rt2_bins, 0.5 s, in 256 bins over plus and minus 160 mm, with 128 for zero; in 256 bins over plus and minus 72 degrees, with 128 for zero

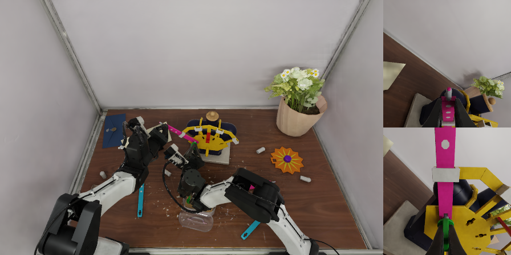R 391 49 145, 99 -16 0, -9 -57 82, 6. L 426 165 230, 93 -35 -13, -10 -57 82, 18. Camera -126 46 885, 65 1 -76, 0 -100 -2

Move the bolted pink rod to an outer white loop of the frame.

0 130 127 128 128 128 128 255 128 128 128 128 128 128 255
